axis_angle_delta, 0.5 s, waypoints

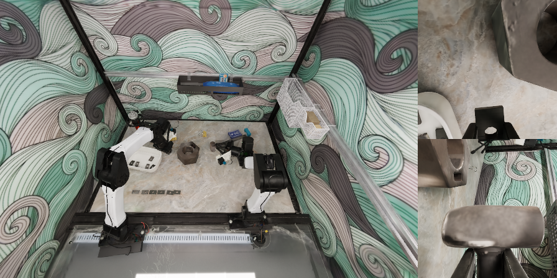R 381 -197 156, 55 82 -18, 16 12 98, 20. L 404 99 115, 14 -17 -98, -53 -84 7, 22. Camera -146 -61 882, 62 -10 -77, -12 -99 3

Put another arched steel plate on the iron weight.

right gripper: 0.0
left position: -1.0 -10.6 0.7; rotation: -0.17 -0.23 -0.96 14.6; gripper: 1.2
